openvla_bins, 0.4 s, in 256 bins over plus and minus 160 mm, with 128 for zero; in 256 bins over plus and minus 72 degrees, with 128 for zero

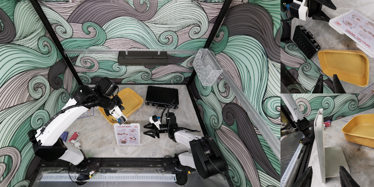R 34 243 768, -98 12 13, 4 -55 84, 46. L -106 90 654, 44 36 82, -74 67 10, 15. Camera 888, 0 -64 -76

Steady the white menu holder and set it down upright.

130 129 127 128 128 128 128 128 128 128 128 128 128 45
